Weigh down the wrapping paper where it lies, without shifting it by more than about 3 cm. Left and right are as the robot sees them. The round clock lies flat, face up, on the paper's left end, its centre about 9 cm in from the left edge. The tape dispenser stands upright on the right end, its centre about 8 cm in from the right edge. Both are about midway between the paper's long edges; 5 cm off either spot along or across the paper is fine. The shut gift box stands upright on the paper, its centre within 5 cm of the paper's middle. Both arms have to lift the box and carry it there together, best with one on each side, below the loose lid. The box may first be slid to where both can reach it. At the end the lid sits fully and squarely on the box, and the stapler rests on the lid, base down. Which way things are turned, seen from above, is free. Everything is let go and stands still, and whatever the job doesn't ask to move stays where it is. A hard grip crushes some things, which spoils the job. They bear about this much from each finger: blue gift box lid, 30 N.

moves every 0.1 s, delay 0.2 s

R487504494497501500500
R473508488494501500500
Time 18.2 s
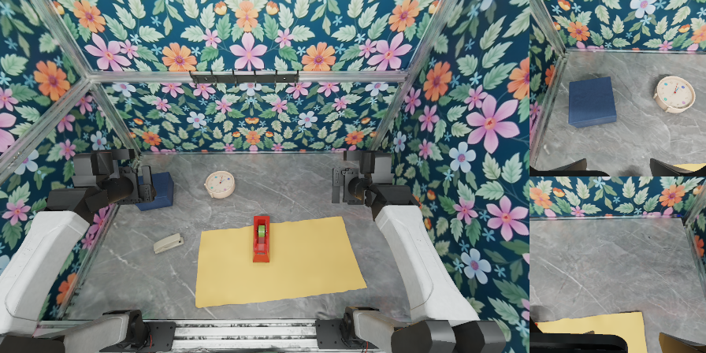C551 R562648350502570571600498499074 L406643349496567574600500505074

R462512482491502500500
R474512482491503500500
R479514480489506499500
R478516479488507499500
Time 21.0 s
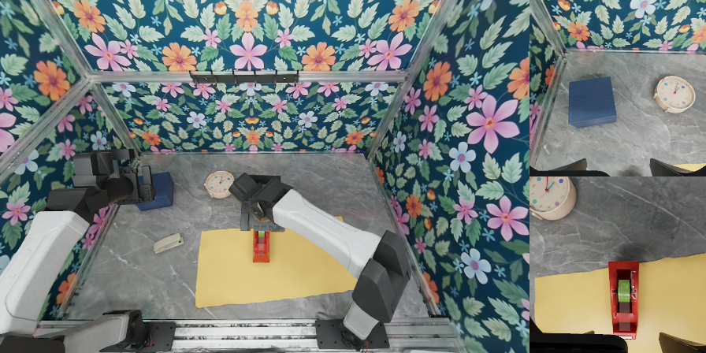C551 R496665328499592540600503498074 L406643349496567574600500505074

R496514492494500498500
R497512493495500498500
R498512494495500498500
R498512494495500498500
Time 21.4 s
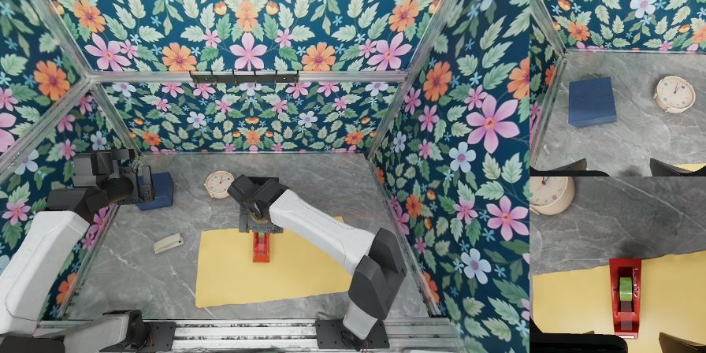C551 R496666328499592539600502498074 L406643349496567574600500505074

R498512494495500498500
R499510494496500498500
R500506495497500498500
R501503496
R502502498
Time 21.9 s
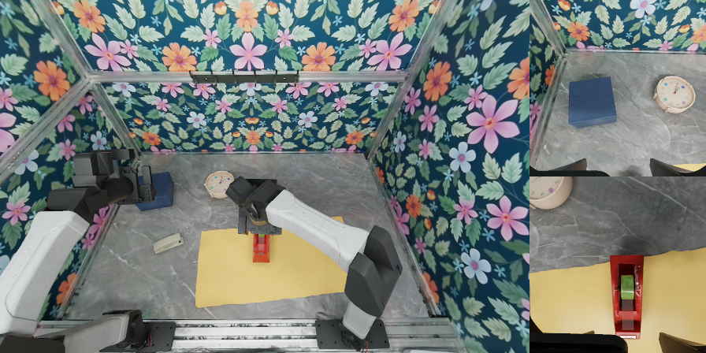C551 R495668327499593536600501498074 L406643349496567574600500505074

R503501498
R503500498
R503500499
hold
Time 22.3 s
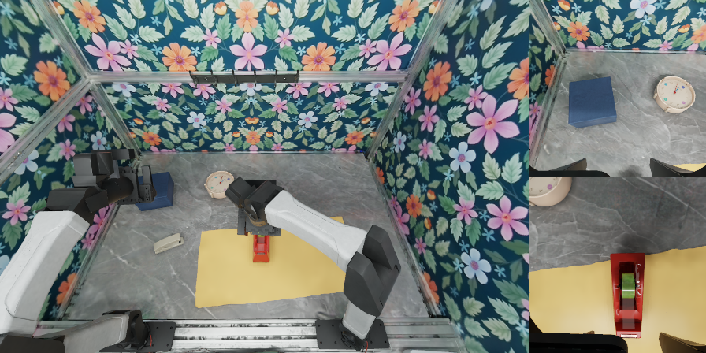C551 R495669326500594535600501497074 L406643349496567574600500505074

hold
hold
hold
R504513505499500499500
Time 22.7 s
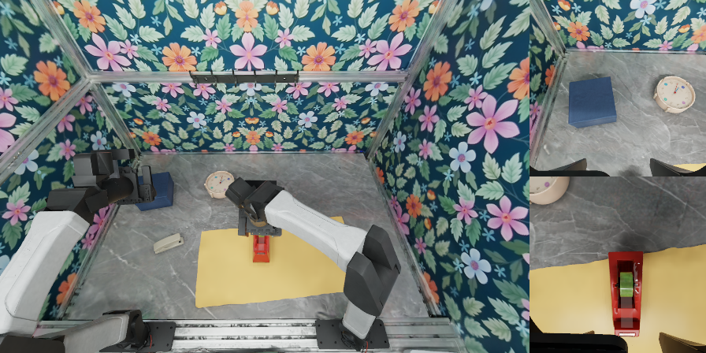C551 R495670326501594534600500497074 L406643349496567574600500505074

R508527509499500498500
R511537511498499497500
R510547515
R505549519
R500537518502498502500
R497537519503498503500
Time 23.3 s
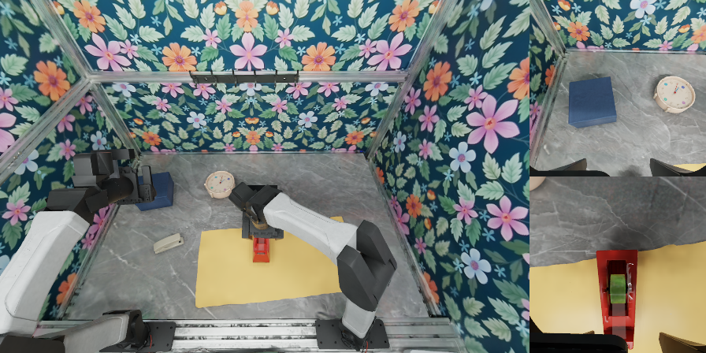C551 R499680328506595530600495497074 L406643349496567574600500505074

R496538522504498504500
R497539521503498503500
R499536519502498502500
R499523514503498502500
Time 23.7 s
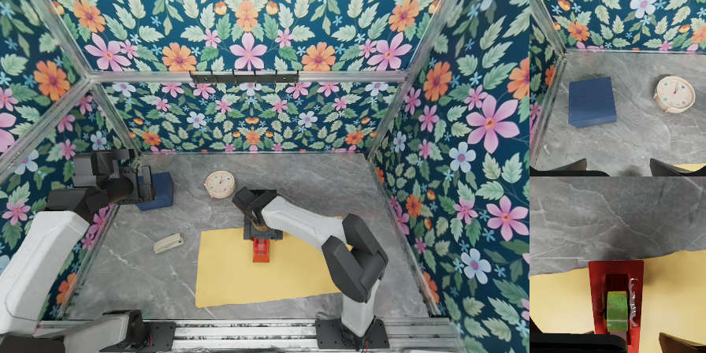C551 R498692332505595530600496497074 L406643349496567574600500505074

R500513510503499502500
R501507507503499502460
R502507506502499501460
R505507504502499500460
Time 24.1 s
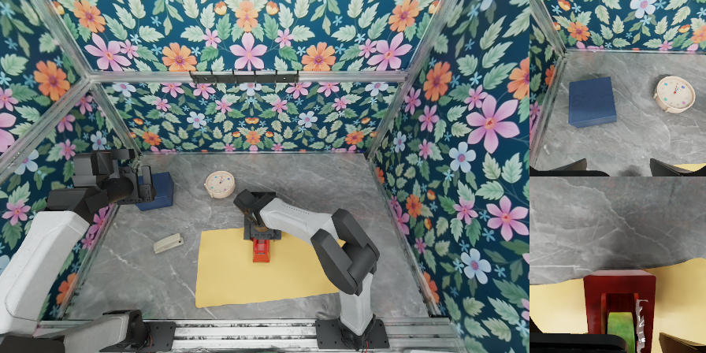C551 R496695334502595531600498498060 L406643349496567574600500505074

R508507504502499499460
R507507503502499499460
R507506503501499499460
R508482503
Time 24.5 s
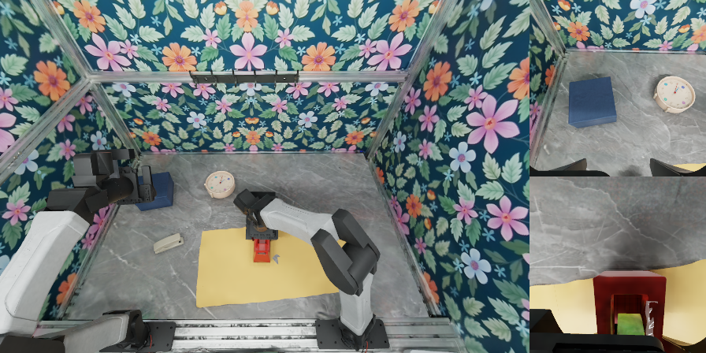C551 R496695334501595532600500498054 L406643349496567574600500505074

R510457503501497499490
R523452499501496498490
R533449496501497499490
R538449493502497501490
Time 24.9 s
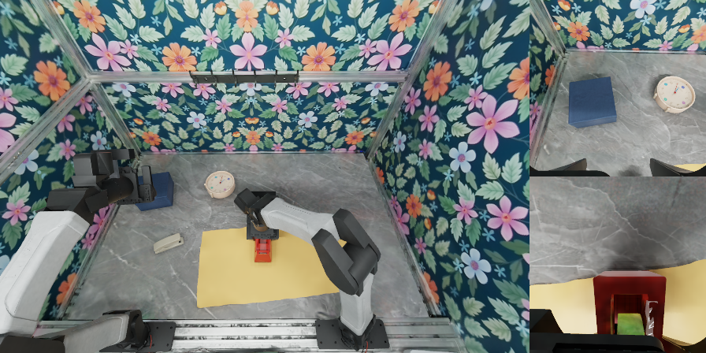C551 R499693334503596529600497500054 L406643349496567574600500505074

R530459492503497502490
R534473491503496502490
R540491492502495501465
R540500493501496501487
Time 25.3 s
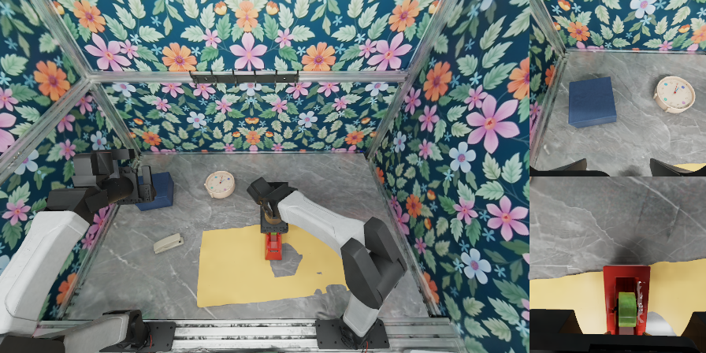C551 R510681333501594533600498501007 L406643349496567574600500505074

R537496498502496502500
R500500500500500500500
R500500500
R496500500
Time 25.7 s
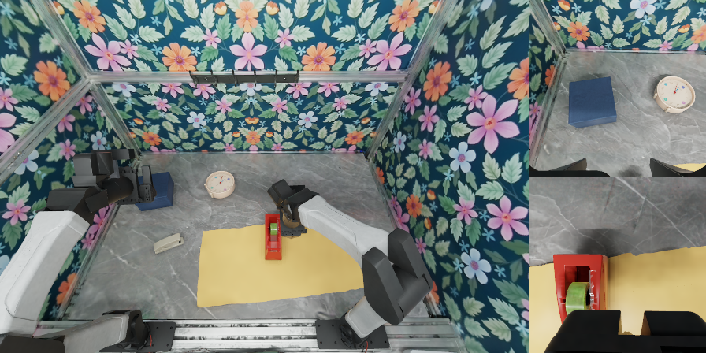C551 R522683331504595530600495501000 L406643349496567574600500505074

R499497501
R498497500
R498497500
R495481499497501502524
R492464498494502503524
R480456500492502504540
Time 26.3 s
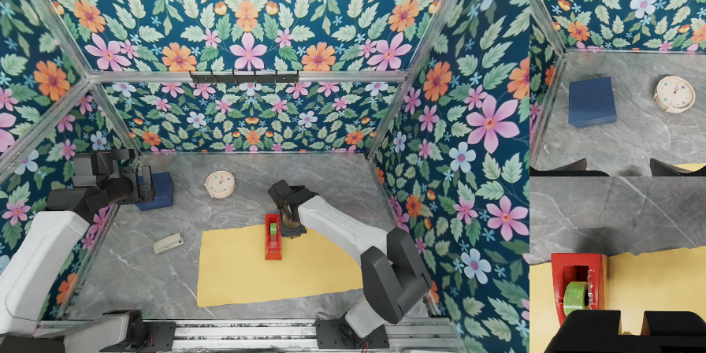C551 R521682331504596529600495502015 L406643349496567574600500505074

R471458499492501505524
R474475492490501503540
R481488485489501500524
R486494484489501499513
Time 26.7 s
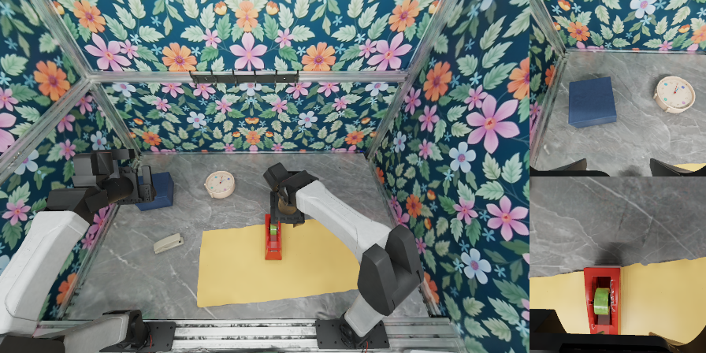C551 R513669336499596528600501501068 L406643349496567574600500505074

R489494487492502500500
R490493491494502501500
R490492492495501501500
R488492494496501501500
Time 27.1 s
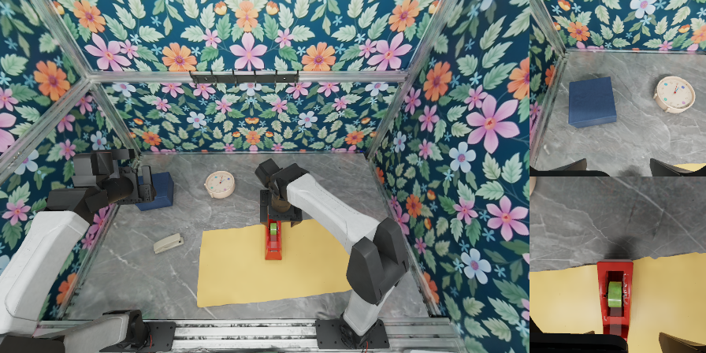C551 R510669334500597523600500500074 L406643349496567574600500505074

R487493495496501501500
R490494494496501501500
R493495494496501501500
R495496493497501500500
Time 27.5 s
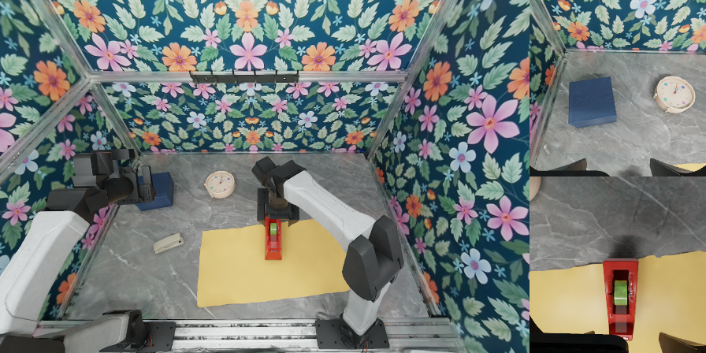C551 R508668335499598521600501500074 L406643349496567574600500505074

R496496494
R496496494
R496496495
R496497496
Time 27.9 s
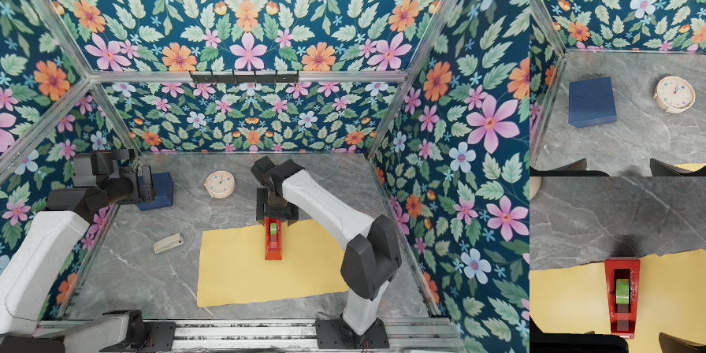C551 R508667334499598520600501499074 L406643349496567574600500505074

R497499497
R499500498
hold
hold
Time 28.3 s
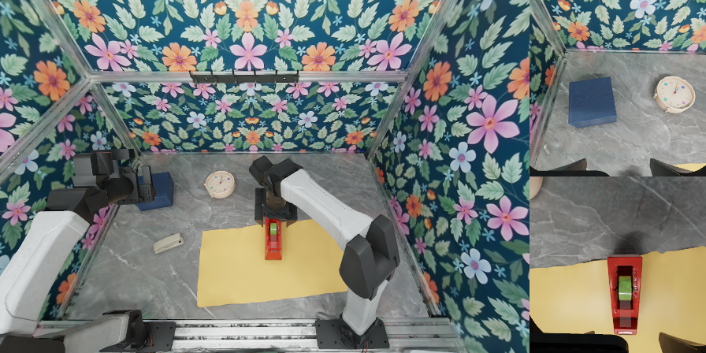C551 R507667333499598519600501499074 L406643349496567574600500505074

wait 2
R499514503
R498529506
R497543508501499501500
R498552511
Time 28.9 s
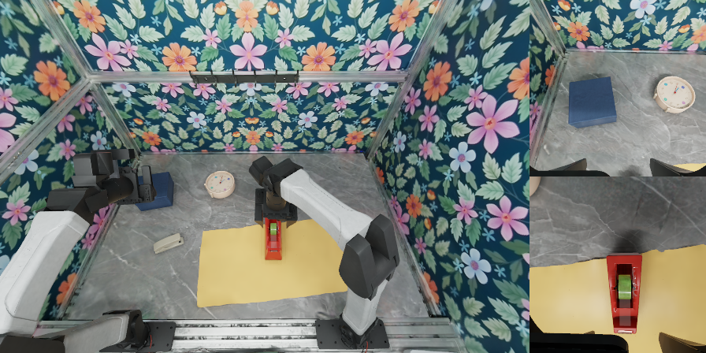C551 R507668333500598518600501499074 L406643349496567574600500505074

R499553516503499502500
R498540518504499503500
R497539519505498503500
R499541521505498503500
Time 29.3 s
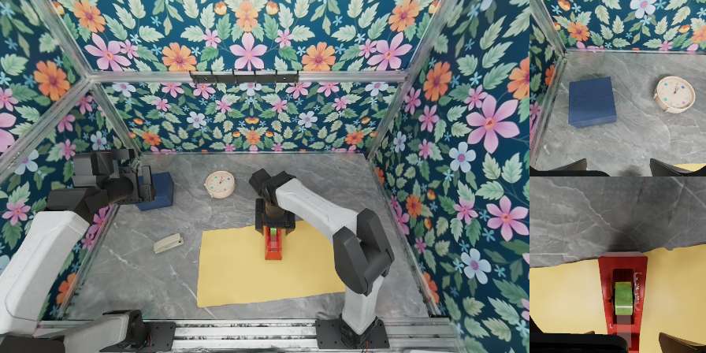C551 R506684333501599515600499499074 L406643349496567574600500505074

R501534517504498502500
R503532514504499502500
R502526513504499502500
R502519512504499502500
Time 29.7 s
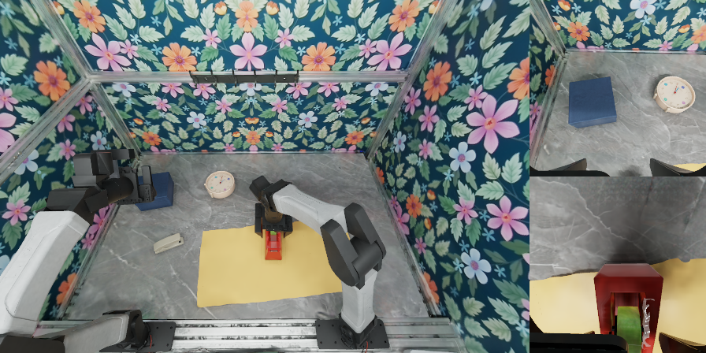C551 R506693335500599516600500500074 L406643349496567574600500505074

R503514510503499501500
R504510508503499501460
R505508506502499501460
R505508505502499501460
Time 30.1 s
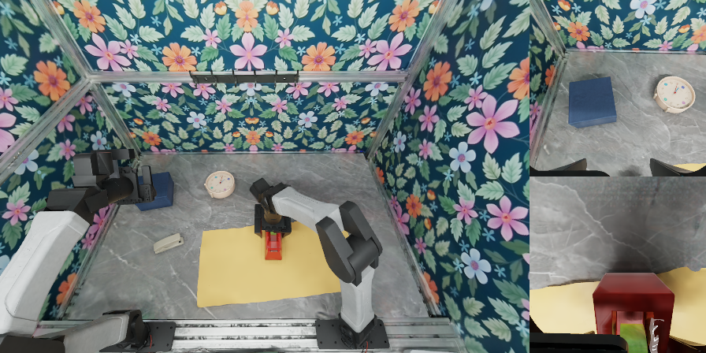C551 R505696337500598518600500500060 L406643349496567574600500505074

R505508504502499500460
R505507504502499500460
R505507504502499500460
R505507504
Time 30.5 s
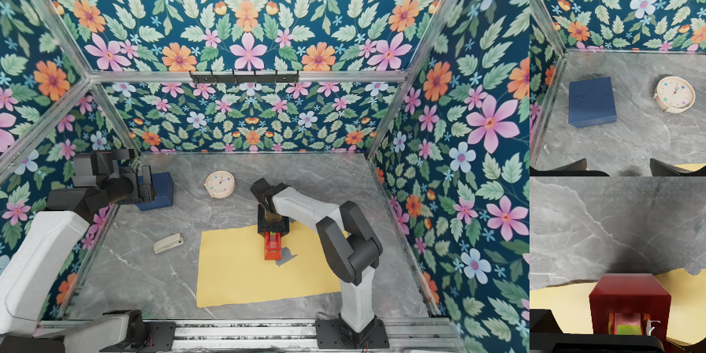C551 R505696337499598518600501500054 L406643349496567574600500505074

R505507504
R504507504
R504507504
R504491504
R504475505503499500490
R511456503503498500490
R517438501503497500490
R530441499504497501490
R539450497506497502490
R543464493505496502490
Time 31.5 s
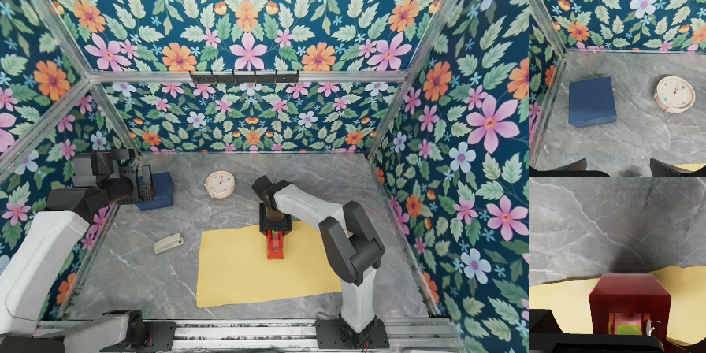C551 R510688338499598518600501501054 L406643349496567574600500505074

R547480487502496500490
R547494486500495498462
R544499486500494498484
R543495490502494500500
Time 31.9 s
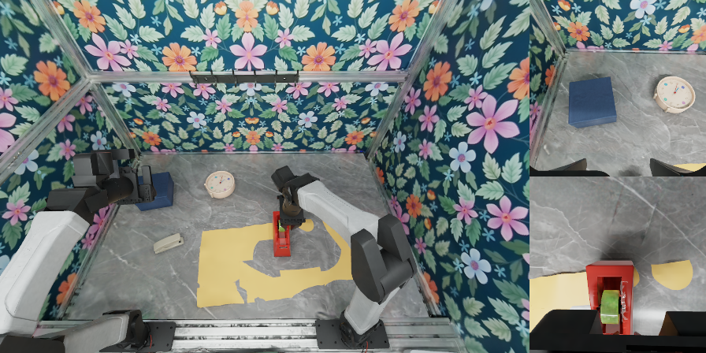C551 R525683335499598519600501502000 L406643349496567574600500505074

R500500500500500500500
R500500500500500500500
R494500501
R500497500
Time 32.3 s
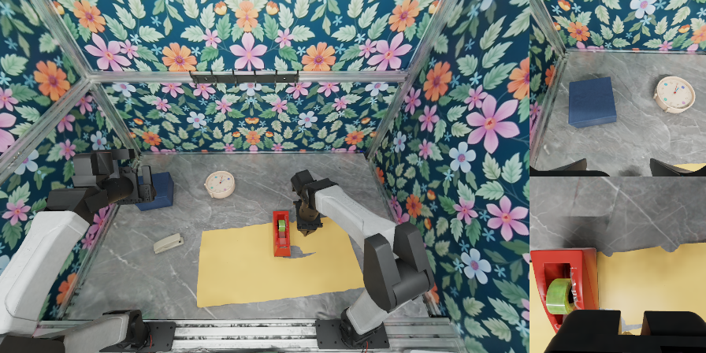C551 R531685333500599517600500503000 L406643349496567574600500505074

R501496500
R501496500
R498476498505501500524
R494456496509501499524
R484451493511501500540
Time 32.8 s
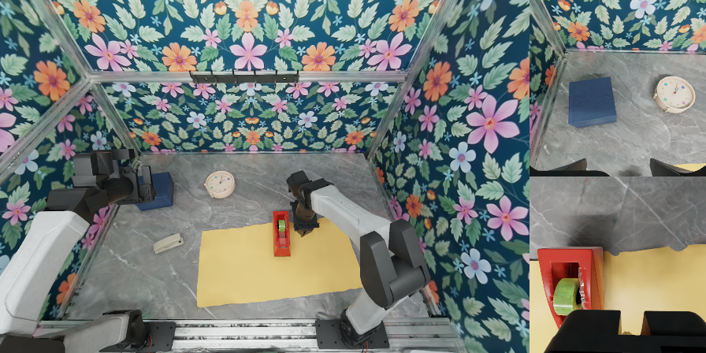C551 R531685333500599517600500503004 L406643349496567574600500505074

R477453492512501500524
R479467490509502500515
R485481488506503498524
R490486490505504498524
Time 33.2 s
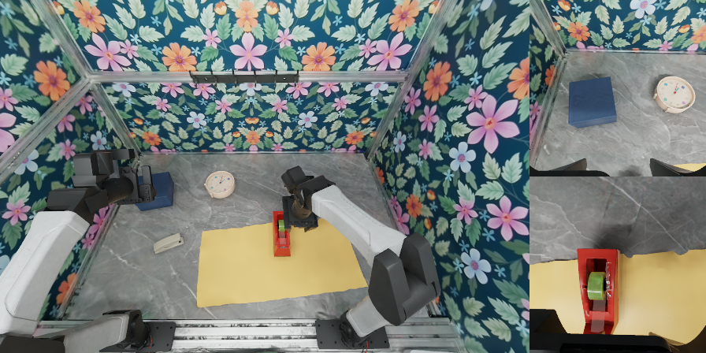C551 R522673331496596527600503505055 L406643349496567574600500505074

R491486492506504498513
R493486494506504498500
R495486495505504499500
R496487496505503499500
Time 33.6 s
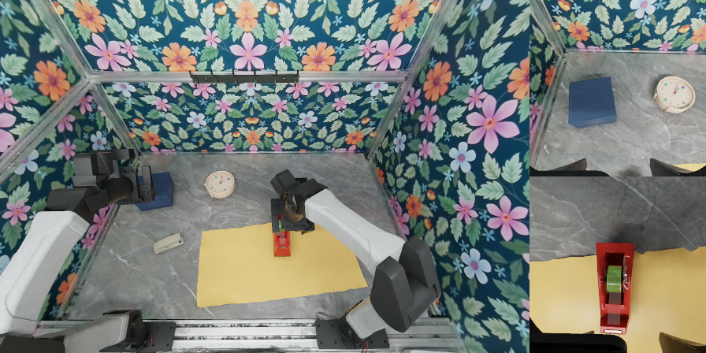C551 R518672329497595530600502504074 L406643349496567574600500505074

R496486497505503499500
R495486496506502499500
R495486497506502499500
R497486498505502499500
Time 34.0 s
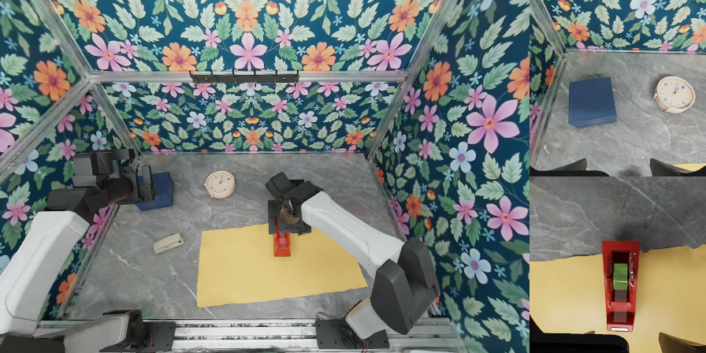C551 R516672328498595531600501504074 L406643349496567574600500505074

R500487500505502500500
R502487501504502500500
R502487501504502500500
R502487501504502500500
